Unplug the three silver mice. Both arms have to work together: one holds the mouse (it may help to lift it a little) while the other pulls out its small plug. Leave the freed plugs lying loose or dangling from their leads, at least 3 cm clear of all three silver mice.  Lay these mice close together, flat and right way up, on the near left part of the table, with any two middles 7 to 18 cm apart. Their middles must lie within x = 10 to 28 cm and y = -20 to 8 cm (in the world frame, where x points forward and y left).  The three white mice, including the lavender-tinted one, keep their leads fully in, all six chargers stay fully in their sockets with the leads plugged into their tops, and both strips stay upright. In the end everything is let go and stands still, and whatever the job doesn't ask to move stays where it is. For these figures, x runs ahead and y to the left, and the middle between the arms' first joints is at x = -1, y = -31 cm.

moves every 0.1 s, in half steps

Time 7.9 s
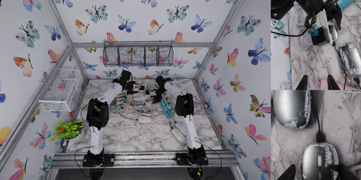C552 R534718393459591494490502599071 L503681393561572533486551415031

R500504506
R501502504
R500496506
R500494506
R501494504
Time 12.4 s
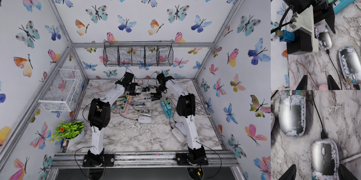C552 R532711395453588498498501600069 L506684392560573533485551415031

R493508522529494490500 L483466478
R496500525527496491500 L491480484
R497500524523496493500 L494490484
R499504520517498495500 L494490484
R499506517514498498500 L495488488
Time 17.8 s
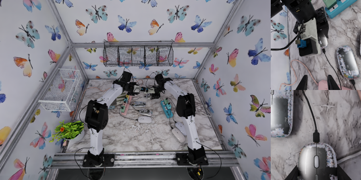C552 R531711400457590510494486599055 L505680390561572533486551415031

R499412484477510529490 L512520508
R500428479470512535490 L521530514
R498442474466512537490 L526536520
R494462473472508528490 L531532523
R487474474478504520490 L534524523
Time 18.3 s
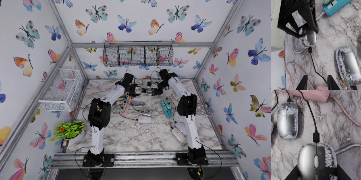C552 R532700400445584504502496600055 L507688391561573531484549414031

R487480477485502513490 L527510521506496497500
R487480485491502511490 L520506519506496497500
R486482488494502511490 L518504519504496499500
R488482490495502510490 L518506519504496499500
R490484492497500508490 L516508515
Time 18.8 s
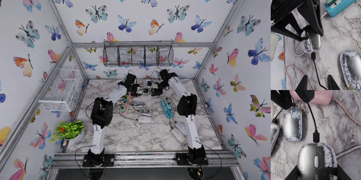C552 R531699399442582501503501600055 L511690394561573532484550415031

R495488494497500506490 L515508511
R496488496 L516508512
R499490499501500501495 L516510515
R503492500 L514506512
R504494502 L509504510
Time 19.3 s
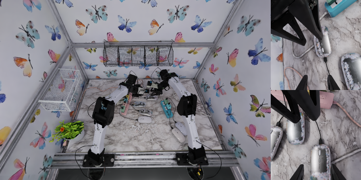C552 R530699398440580499503503600044 L513693394561573531484550415031

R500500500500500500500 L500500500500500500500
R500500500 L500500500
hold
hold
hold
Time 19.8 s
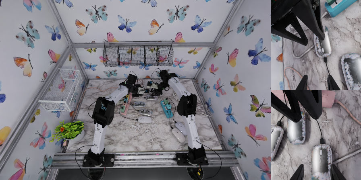C552 R531700397440580498503504600044 L513693395561573531484550415031

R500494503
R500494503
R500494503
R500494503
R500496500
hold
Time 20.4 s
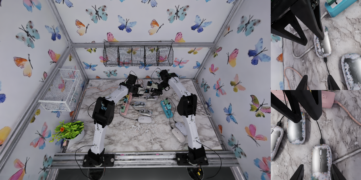C552 R530699397440580499503504600044 L513693395561573531484550415031

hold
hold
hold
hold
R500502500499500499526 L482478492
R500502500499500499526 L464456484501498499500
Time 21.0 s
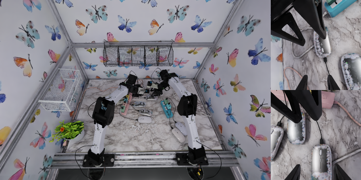C552 R530699397440580499503503600062 L513693394561573531484549414031

R500502500499500499514 L461446478
R501516504506502492500 L450424472504498499500
R501532507511504485500 L446406471507498496500
R502550509518506475500 L460426471506498497500
R501554516527506470500 L476450476
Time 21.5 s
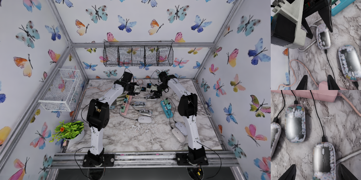C552 R531705395445583500504502600069 L505682392560572534486552415031

R499548523531506469500 L489478483
R503542530533508470500 L494492484
R507532534531508475500 L495492486
R510528532526508479500 L495490486
R511522530521506484500 L495488488
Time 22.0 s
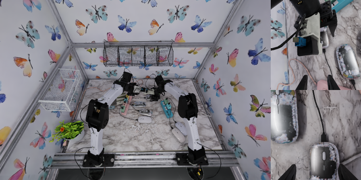C552 R530713396457590512504489599069 L504683390560573533486550414031

R510520526515506489500 L499482493
R508512520510504493500 L500480497
R508516515507504493500 L500488500
R508522512505504493500
R508528509503502494500
